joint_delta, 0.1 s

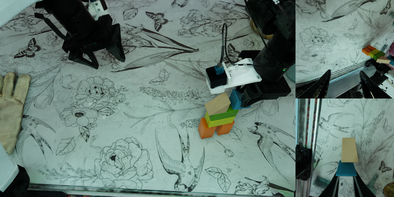R joints 24 83 72 -77 -13 -80, 211 -167 158, -6 23 -97, 97 26 0, 29. L joints -21 99 89 -75 25 -21, 286 124 172, -7 -42 -90, 1 -91 42, 67. Camera -133 16 689, 53 3 -85, 5 -100 0

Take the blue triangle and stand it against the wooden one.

R510508485534497510489 L500500500500500500499
